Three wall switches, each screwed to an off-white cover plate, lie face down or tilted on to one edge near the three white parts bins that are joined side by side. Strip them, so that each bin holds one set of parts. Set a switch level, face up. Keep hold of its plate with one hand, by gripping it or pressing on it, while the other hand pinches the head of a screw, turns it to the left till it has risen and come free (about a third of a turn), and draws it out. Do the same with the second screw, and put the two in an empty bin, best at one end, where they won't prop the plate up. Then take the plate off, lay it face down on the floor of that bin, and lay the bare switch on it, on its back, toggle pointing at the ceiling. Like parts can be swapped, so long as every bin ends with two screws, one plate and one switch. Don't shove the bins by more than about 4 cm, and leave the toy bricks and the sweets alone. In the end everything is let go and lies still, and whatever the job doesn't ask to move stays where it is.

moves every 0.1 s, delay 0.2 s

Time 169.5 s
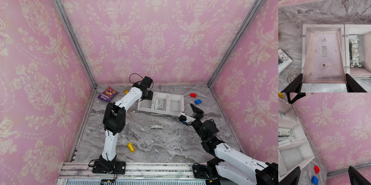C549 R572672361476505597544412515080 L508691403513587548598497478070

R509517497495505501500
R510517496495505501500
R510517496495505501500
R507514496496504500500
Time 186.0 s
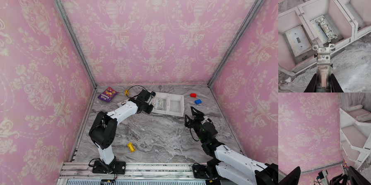C549 R577678360484510598478597487080 L515694382537580547580498440022

L483516538502469499490
L484516539503470499490
L488518539503477499490
L492520537503483499490
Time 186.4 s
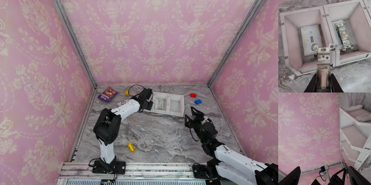C549 R577678360484510598478597487080 L512697389525581553592498460022

L494518530503489500490
L496517525503492500490
L499514523503494500490
L500513522503495500490
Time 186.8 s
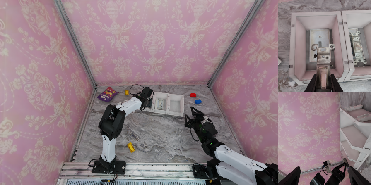C549 R577678360484510598478597487080 L510702397517581557596498474022

L499513521502496501490
L497514518502496501490
L496512515502496501490
L497513514502497501490
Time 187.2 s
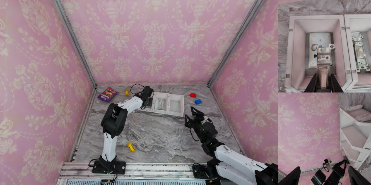C549 R577678360484510598478597487080 L511704401517580557597497475022

L497513515502497501490
L498514517502497501490
L497513515502497501490
L497511512502497501490
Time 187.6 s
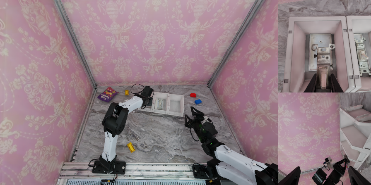C549 R577678360484510598478597487080 L511705403517580557597497475022

L497509510502497501490
L497509510502498501490
L497509509502498501490
L497509509502498501490
L497508508
